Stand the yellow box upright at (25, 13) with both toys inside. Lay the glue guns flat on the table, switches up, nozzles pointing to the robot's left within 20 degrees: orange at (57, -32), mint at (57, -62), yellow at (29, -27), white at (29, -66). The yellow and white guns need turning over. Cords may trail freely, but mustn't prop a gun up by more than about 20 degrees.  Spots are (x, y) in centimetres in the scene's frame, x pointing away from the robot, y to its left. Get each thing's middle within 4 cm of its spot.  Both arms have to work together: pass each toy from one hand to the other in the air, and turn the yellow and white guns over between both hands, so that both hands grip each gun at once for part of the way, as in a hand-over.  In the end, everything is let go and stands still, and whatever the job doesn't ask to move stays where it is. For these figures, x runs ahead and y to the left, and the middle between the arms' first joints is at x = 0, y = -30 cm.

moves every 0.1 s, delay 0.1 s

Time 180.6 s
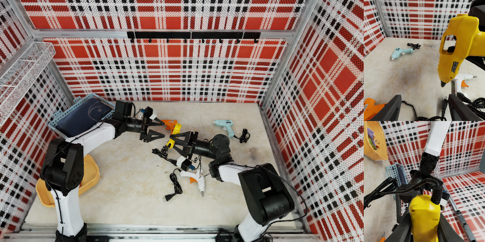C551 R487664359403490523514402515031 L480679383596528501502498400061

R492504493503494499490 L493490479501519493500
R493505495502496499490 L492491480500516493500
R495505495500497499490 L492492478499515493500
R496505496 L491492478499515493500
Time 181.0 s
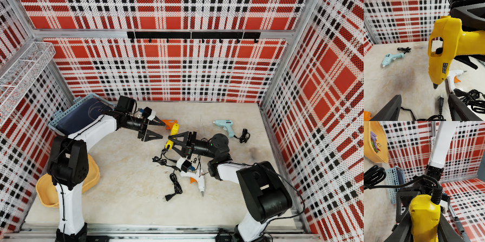C551 R486663358402489518513401511031 L480678380596526487486503401061

R497505497 L491490480498515492500
R497505497 L491492482496510493500
R497505498 L491493481494506494500
R498504499 L492491483493503494500
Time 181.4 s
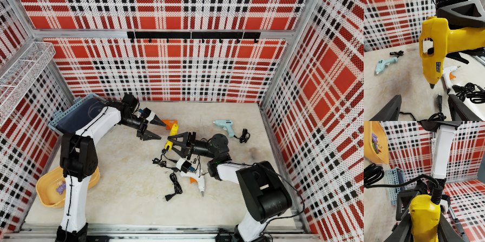C551 R485664357402489517513401510031 L479678379594526477474508404061

R499503499 L495489489494501494500
R500502500 L496489493495500493500
R500502500 L496490495495500494500
R500502500 L497491496495500495500
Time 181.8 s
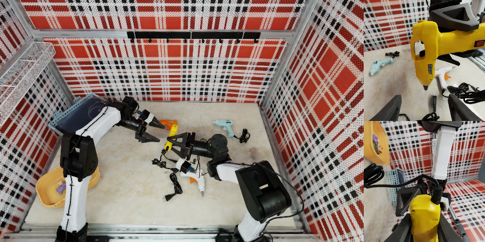C551 R485664357402489517513401511031 L478677376594524474472506404061

L498492497496500496500
R500502500 L500495499498500497500
L501497500
hold
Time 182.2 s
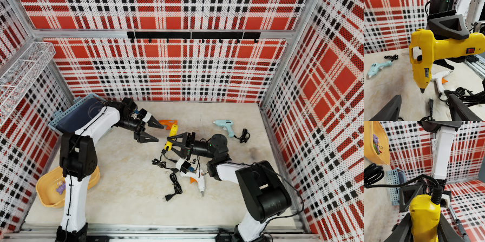C551 R485664357402490517512401511031 L477675375594519473472503404061

hold
hold
hold
L510501500502499501500
L519501499503499501500
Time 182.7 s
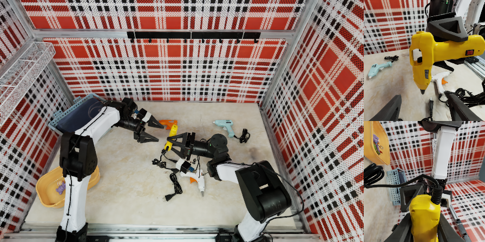C551 R485664357402490517512401512031 L477675375595519474472503404061

L518499498503500501500
L522491498506500501500
L522488497507500501500
L520490496506499501500
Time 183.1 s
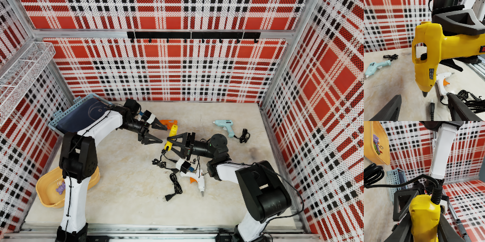C551 R485664357402490517512401512031 L482679375595518474473501404061

L518491497506499502500
L513492499506499502500
L511492500506499502500
L510493498505499502500
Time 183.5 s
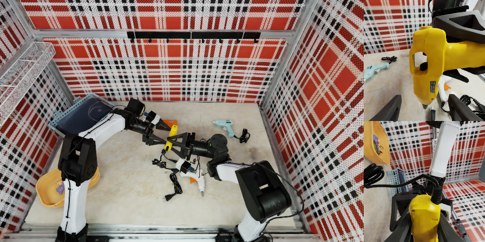C551 R485664357402490517512401512031 L486678374595518473472501404061

L511494496505499502500
L512495495505499502500
L512493495506499501500
L510491497506498501500
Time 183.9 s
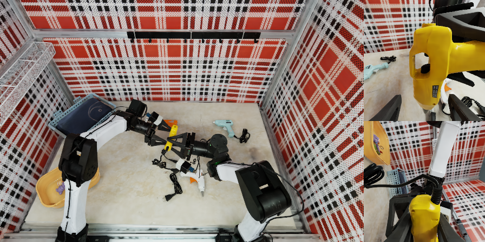C551 R485664357402490517512401512031 L488680374594518473472500404061

L507489498507498501500
L505488499507498501500
L504488499507499501500
L503490498506499501500
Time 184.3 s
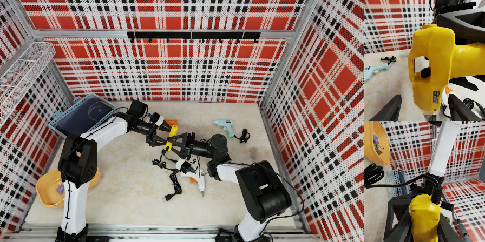C551 R485664357402490517512401512031 L490680374595518473473500404061

L503491498506499502500
L503491498505499501500
L503494499503500501500
hold
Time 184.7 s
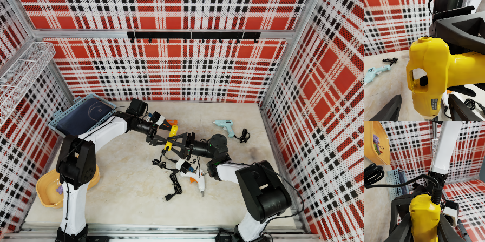C551 R485665357402490517512401512031 L490677373595520475473505404061

L500503501
L500503501
L500502501
L500502501
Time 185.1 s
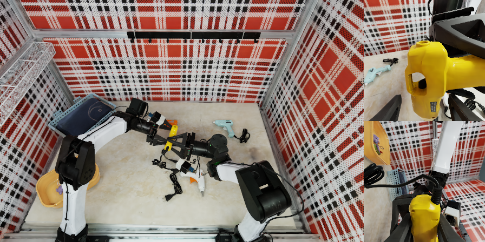C551 R485665357402490517512401512031 L490677373595521475473505404061

L500502501
L500503501
L500503501
L500504501
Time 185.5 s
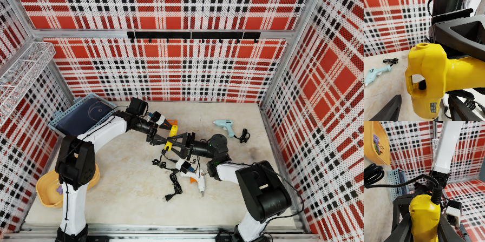C551 R485665357402490517512401512031 L490676373594521475473505404061

L500504501
L500504501
L500504501
hold
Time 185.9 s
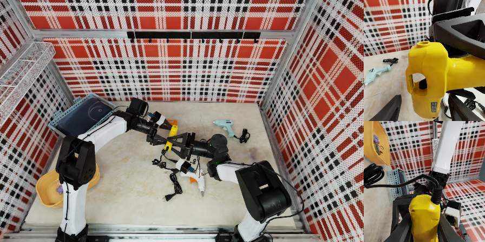C551 R485665357402490517512401512031 L491677373594521475473505404061

hold
hold
hold
L500499499500500499460
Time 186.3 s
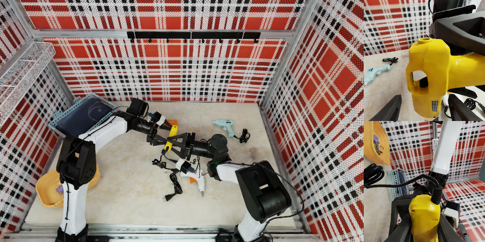C551 R485665357402490517512401512031 L491677373594521475473504404061

L500499499500500499460
L500499499500500499460
L500499500501500500466
L500499500501500500466
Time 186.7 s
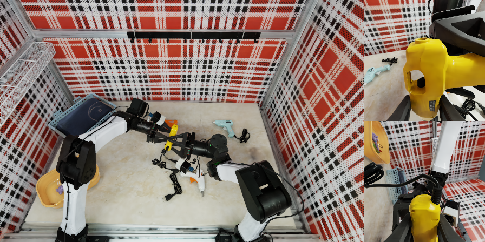C551 R485664358402490518512401511031 L491677373594521474473504404035

L500499500501500500466
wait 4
R500500499500499500528
R500500499500499500528
R500500499500499500524
hold
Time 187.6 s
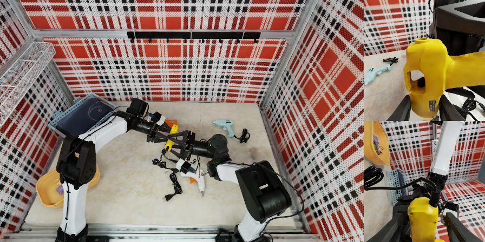C551 R485664357402489516512401510057 L491677373594521475473505404035

R500502502
R500502502
R500502502
R500502502
R514503501
R528504500
R541503500497503501500 L491497490500499504490
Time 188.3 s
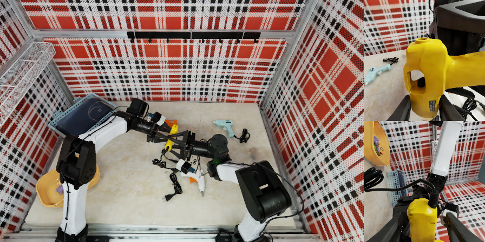C551 R486665357402490516512401511057 L491677373594522475473505404035

R547498499495505502500 L482496481500498508490
R538491496497504503500 L479495478500498510490
R531486497496504504500 L473488473503497513490
R526486500494506505500 L468486472504497515490
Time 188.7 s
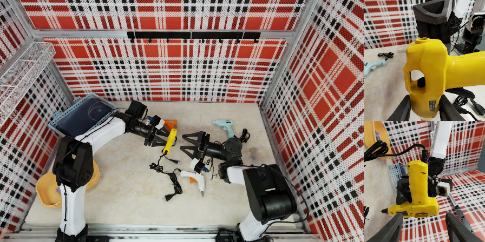C551 R500666359403489523515402517057 L488678368593528475473502404035

R526487502491507506500 L463490468503496517490
R526487504491509506500 L461492467502496518490
R526486506490510507500 L460496466501496520490
R526486507490510507500 L460497465500496521490
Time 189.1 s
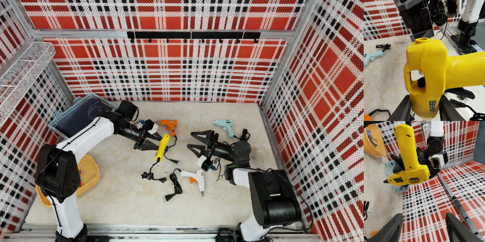C551 R507663359406487530521405523057 L478674359589542479476503403035

R519490506493508506500 L471499475500497515490
R519491506492509507500 L470500474499497516490
R521491506491509508500 L467501472499496517490
R524488507491511508500 L463500469499496519490
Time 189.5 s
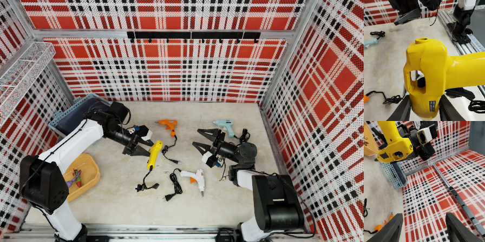C551 R513660361409485538528409530057 L470672351582555483478502402035

R531484509490513510500 L460501467500495522490
R534483508488514513500 L459504467501495525490
R538485509486515515500 L462516473500494528490
R538485508486515516500 L467524481499493530490
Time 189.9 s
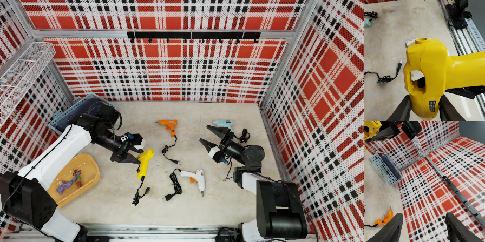C551 R522656363416481550540415535057 L460671343570570488482502402035

R539484506487515517500 L476535493499493531490
R539483504488515518500 L483542502499493532490
R537486503489513518500 L490545512500492530490
R533487502490512517500 L494548521501492528490
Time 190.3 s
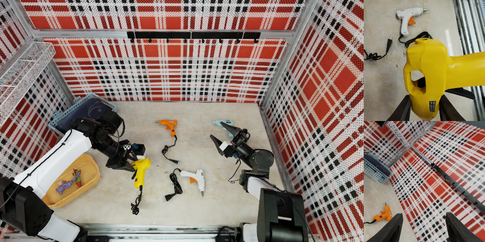C551 R533652364427476564557427537057 L455680340549587491486497401035

R528490501492510515500 L495546525502492524490
R524490499494508513500 L497544526503492522490
R522492499495508512500 L499542526504493522490
R520493499496507510500 L500539525504494521490
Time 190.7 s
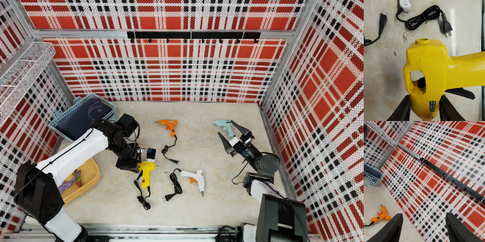C551 R540649364436472571569438538057 L456693345529595492491494401035

R518493498497507509500 L501540527505494521490
R517493498498506508500 L502537530507494520490
R513495499499505506500 L501527525507495515490
R510497499500504504500 L502525522506496513490
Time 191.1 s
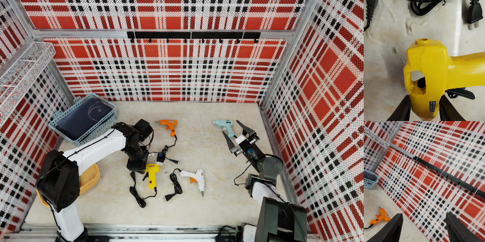C551 R544647364441470575575445537057 L458706350512599493495494400035

R507497499500504502500 L501523519505496512490
R507498499501504502500 L501518516505497510490
R506499499500504501500 L502519512504497508490
R506500500500503501500 L501516510504498507490
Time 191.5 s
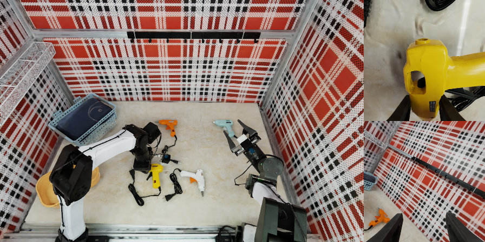C551 R545647364443469576577447536057 L460713353504600495498495400035

R505499500 L501514510503498506490
R503499500 L501514509503499506490
L500512508503499505490
L500510508503499505490
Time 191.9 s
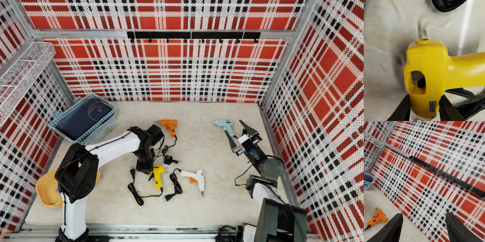C551 R546647364445468577578448535057 L461717354501600496499496400035

L500510507503499505490
L500512507502499505490
L500510507502499505490
L499509507502499505490
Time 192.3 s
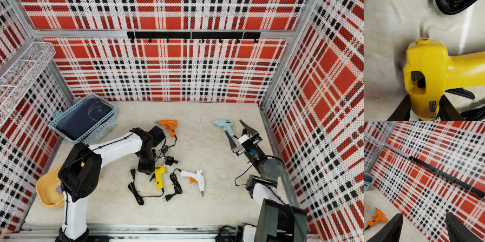C551 R546646364445468577578447534057 L462720355500600496499496400035

L500508507503499505490
L499506506503499504490
L499504506503499504490
L498503506502499504490
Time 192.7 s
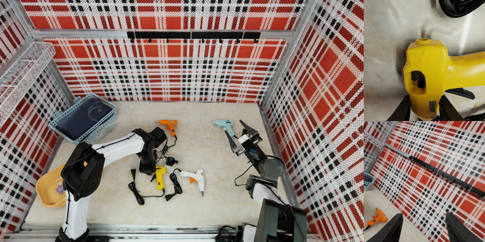C551 R546646364445468577578448534057 L463721355499600497499497400035

L497503505502499504490
L497503505502499504490
L496503504502500504490
L497503504502500503490
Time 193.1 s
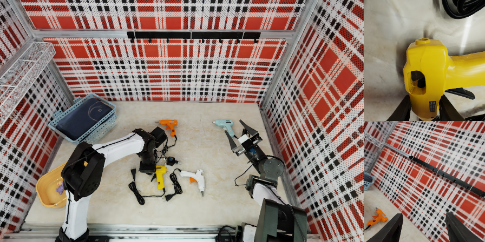C551 R546647364445468577578448534057 L463721356498600497500497400035

L497502503
L498501502
hold
hold
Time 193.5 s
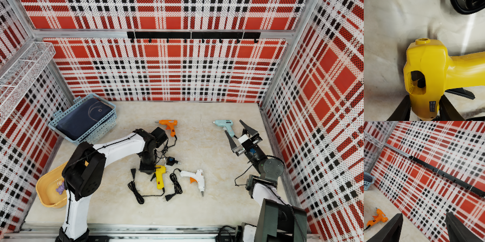C551 R546647364445468577578448534057 L462722356496600499500499400035

hold
L500501500499500500524
L500501500499500500524
L500501499499500500521
hold
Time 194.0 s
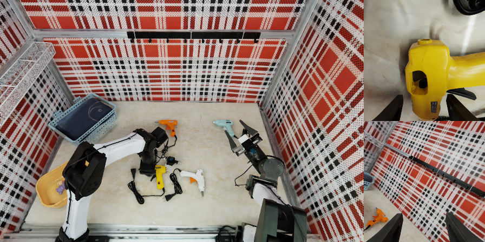C551 R546647364445468577578448534057 L462722357496600499500499400057

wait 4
L500483498
L501466498
L516451498500502497500
L529444495500504494500
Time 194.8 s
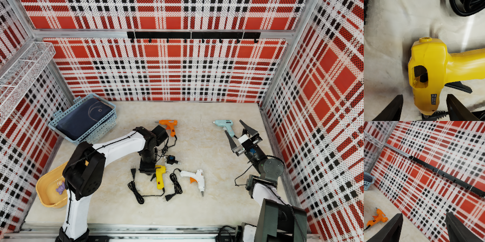C551 R546647364445468577578448534057 L463718358496600499500499400057

L539457489498506492500
L543475484496506491500
L541492483494506492500
L530503486494504495500
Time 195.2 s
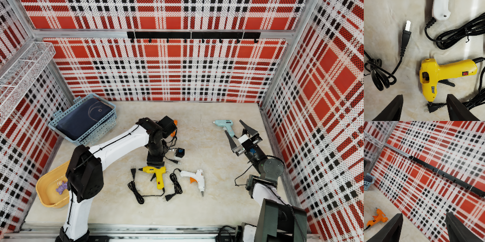C551 R546647364445468577578448534057 L476704357505600502493503400057

L533505489495504494500
L536502491496504492500
L540500493498504490500
L538500493498504491500
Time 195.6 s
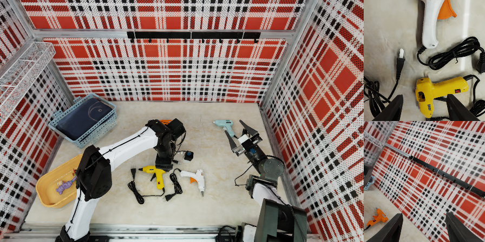C551 R546647364445468577578448534057 L486706355510599498487499401057

L526500496498503493500
L523499498499502493500
L520500498499502494500
L521499499499502494500
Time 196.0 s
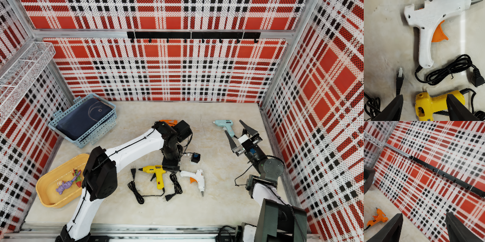C551 R546647364445468577578448535057 L493706353515599496484498401057

L522500498499502494500
L519500498499502495500
L517500497499502495500
L516499498499502495500
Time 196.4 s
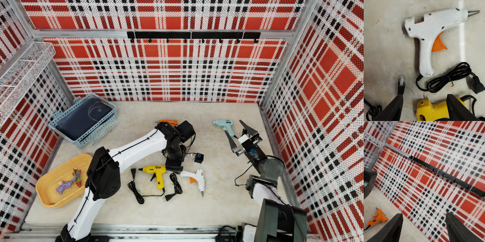C551 R546647364445468577578448535057 L498707353518598495482498402057

L516499498499502495500
L516499499500501495500
L513499499500501496500
L510499499500501496500
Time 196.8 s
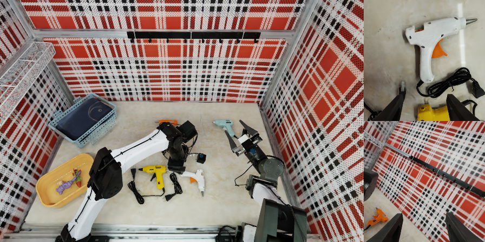C551 R546647364445468577578448535057 L500707352519598495481498402057

L508499500500500497500
L507499500500500497500
L507499500499500497500
L507499500499500497500
L506499500
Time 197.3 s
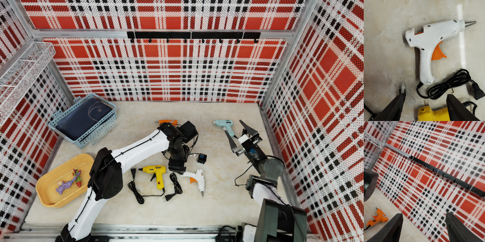C551 R546647364445468577578448535057 L501707352521598494480499402057

L504499500
L503499500
hold
hold
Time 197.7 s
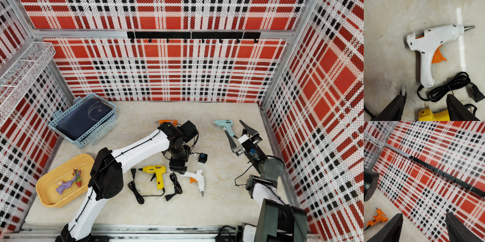C551 R546647364445468577578448535057 L502707352522597494480498402057

hold
hold
L503511499501499500500
L506521498501497501500
L506529497500496501500
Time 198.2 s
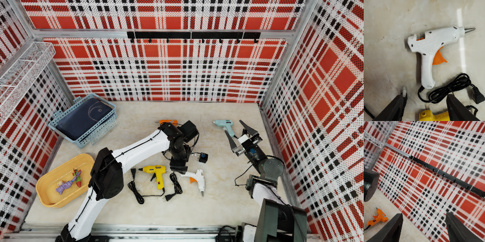C551 R546647364445468577578448535057 L503707352523597494481499402057

L504531498500496502500
L501524501501497502500
L500520503
L499517502
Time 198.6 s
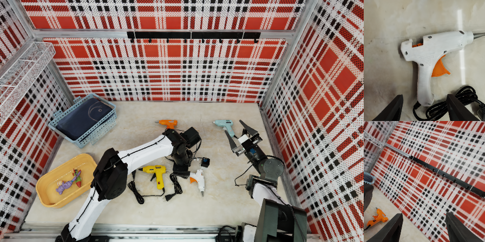C551 R546647364445468577578448535057 L506715351523597494483498401057

L498515502
L497516501
L497516501
L495515500
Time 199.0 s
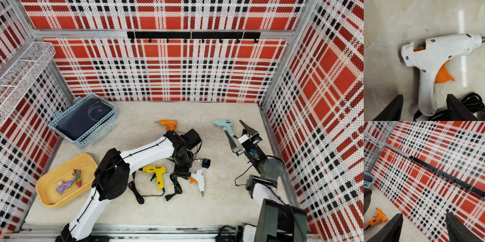C551 R546647364445468577578448535057 L507718351524597495484499401057

L495515500
L495515500
L495515501
L495514500
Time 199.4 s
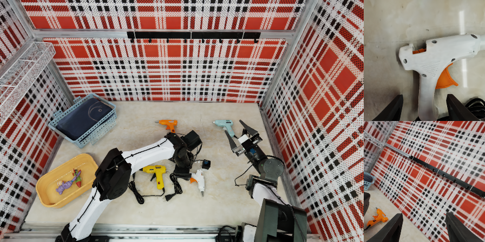C551 R546647364445468577578448535057 L507720351524597495484499401057

L494512500
L494509500501499503500
L493508500500499503500
L493507500501499503500
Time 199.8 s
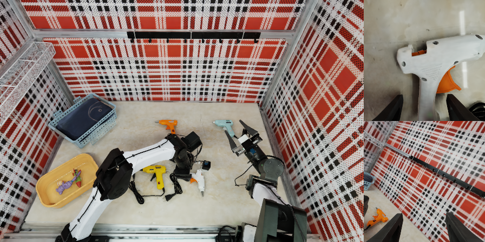C551 R546647364445468577578448535057 L508722351525597495484499401057

L493507500500500503500
L494506501
L496502501
L497501501
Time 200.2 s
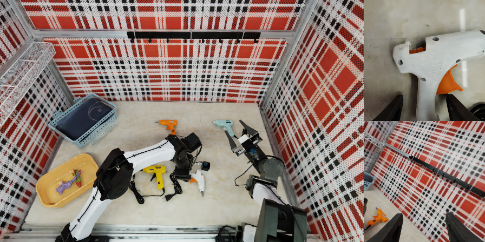C551 R546647364445468577578448535057 L507723351523597495484498401057

L497501500
L498501500
hold
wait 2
L500500499500500500460
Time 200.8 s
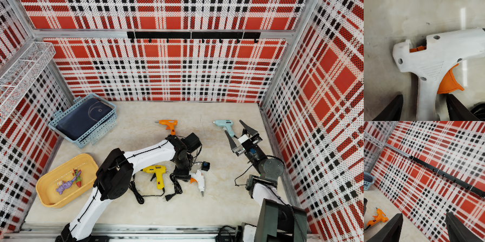C551 R546647364445468577578448535057 L506724351522597495485499401057

L500500499500500500460
L500500500500500500462
L499500500500500500475
L499500500500500500475
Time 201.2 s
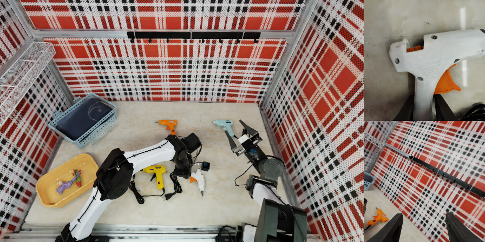C551 R546647364445468577578448535057 L506724351522597495485498401026

L500500500500500500475
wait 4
L500485500
L500470500
L501467501
L502456503500499496490
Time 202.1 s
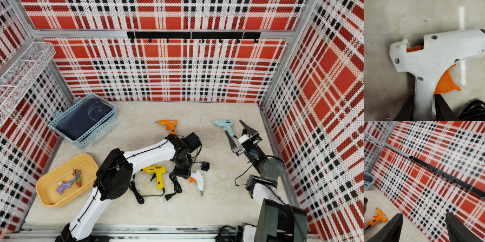C551 R546647364445468577578448534057 L506722350521598494485497401026

L501450502498498494490
L500441501496498493490
L500434503492495486490
L496434505488492481490
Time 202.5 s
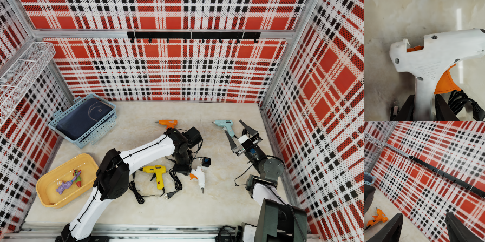C551 R546647364445468577578448534057 L506712351522597492485496401026

L492441503484491479490
L494440502483490477490
L499439500483490474490
L502438498483491473490
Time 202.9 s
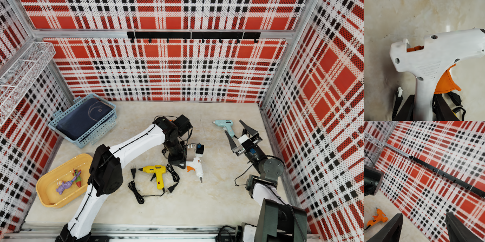C551 R546647364445468577578448534057 L502703354536591481493482402026

L502439497483491472490
L501441498483491472490
R490500497500497500500 L500442498483490472490
R479500493500493500500 L502440500484490471490
